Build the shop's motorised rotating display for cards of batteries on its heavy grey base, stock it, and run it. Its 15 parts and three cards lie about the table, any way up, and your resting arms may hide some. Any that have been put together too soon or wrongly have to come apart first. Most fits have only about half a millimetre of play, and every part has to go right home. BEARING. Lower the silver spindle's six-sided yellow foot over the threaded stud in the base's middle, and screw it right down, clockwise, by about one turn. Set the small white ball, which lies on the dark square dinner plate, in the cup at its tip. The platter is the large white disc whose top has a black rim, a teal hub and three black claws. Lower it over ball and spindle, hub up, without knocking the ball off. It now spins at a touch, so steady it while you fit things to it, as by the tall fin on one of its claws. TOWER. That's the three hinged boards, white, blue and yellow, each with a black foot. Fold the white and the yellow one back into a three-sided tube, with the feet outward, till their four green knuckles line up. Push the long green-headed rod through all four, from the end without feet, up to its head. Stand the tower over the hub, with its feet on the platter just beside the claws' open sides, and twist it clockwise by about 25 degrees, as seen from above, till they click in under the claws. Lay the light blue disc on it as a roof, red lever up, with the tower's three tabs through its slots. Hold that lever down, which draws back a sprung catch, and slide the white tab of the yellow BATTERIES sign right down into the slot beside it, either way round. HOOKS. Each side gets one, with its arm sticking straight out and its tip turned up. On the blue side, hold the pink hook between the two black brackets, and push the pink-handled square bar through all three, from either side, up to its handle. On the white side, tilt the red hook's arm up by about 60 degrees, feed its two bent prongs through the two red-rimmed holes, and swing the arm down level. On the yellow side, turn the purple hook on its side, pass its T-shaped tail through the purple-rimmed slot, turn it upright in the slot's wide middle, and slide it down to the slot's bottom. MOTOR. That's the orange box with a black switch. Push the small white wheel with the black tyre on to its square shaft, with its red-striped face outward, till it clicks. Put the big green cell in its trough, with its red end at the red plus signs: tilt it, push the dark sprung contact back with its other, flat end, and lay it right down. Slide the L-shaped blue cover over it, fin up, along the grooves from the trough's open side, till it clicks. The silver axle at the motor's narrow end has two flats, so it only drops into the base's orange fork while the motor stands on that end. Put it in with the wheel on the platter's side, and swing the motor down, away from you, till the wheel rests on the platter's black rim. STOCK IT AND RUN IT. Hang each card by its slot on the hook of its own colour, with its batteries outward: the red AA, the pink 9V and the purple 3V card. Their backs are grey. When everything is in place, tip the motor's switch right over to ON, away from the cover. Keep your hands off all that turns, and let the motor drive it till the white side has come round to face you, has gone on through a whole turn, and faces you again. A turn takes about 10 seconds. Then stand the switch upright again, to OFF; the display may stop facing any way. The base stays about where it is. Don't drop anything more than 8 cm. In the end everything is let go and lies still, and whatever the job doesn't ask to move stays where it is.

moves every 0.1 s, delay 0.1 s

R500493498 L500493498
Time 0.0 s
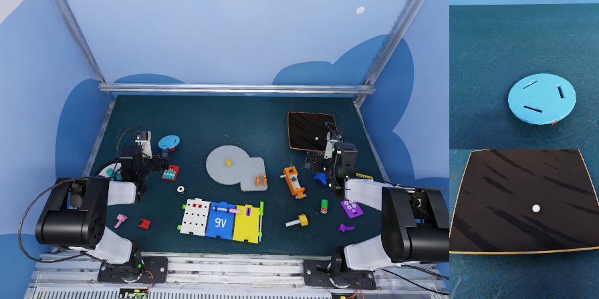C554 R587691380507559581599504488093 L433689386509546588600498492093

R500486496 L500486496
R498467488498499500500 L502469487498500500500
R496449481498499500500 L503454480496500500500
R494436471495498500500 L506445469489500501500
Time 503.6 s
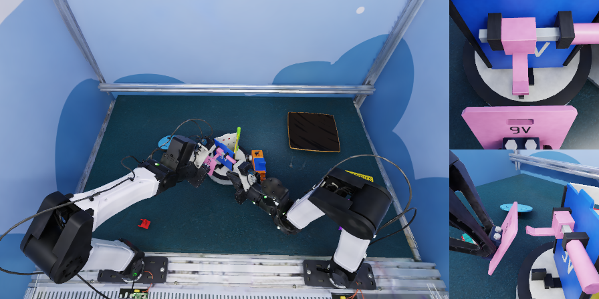C554 R500682356429517568569501572000 L482684363543576548573501432021

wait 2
L500502499
L501502499
L502503501
L503504502499499500490
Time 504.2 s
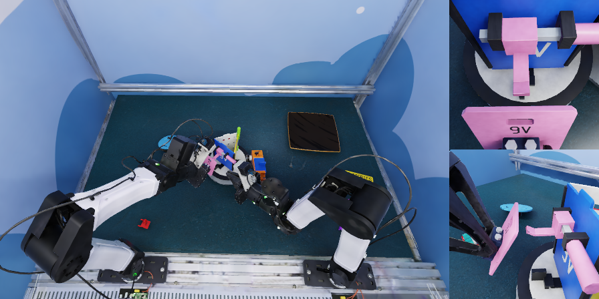C554 R500682356429517568569501572000 L482685363543577548573501432021

L504503503
L504500503
L504497503
L504495503
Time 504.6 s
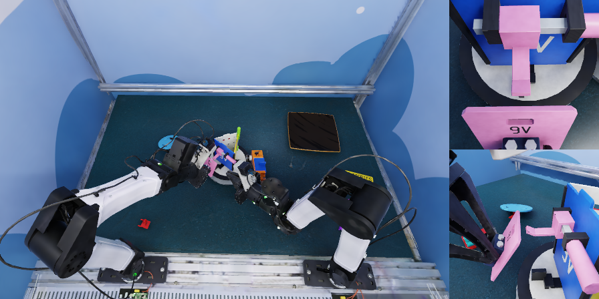C554 R500682356429517568569501572000 L482687363542578547574501433021

L504495503
L503495503
L503495503
L503495502
L503495502
L502496502
L502496503
L501497502
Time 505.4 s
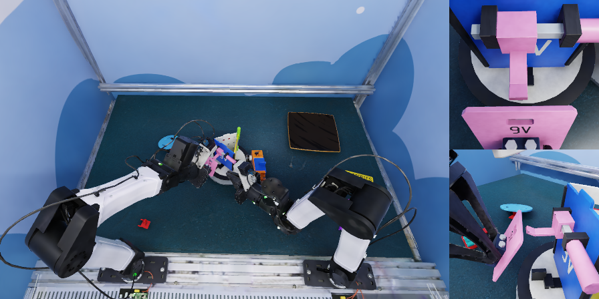C554 R500682356429517568569501572000 L483686363542577547574501433021

L500498501
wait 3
L500500500
L500500501
hold
L501501502
L501502502500499500490
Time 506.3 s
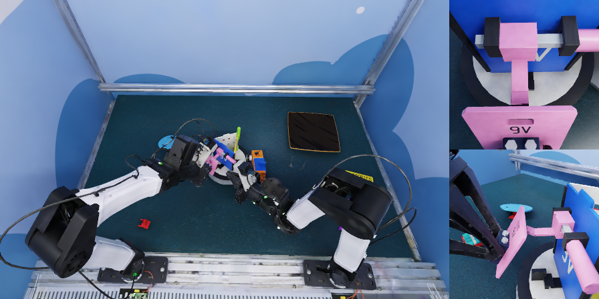C554 R500682356429517568569501572000 L483685364543577548574501433021

L501502502
L501501502
L502500501
L502500501
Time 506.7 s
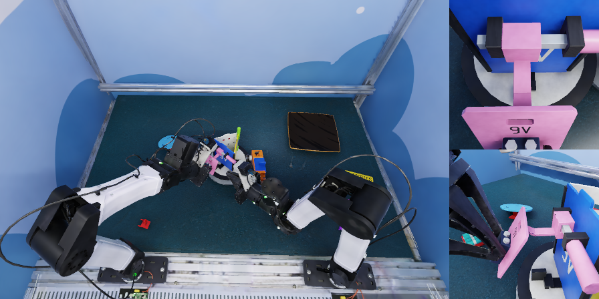C554 R500682356429517568569501572000 L483686364542577548575501433021

hold
hold
hold
hold
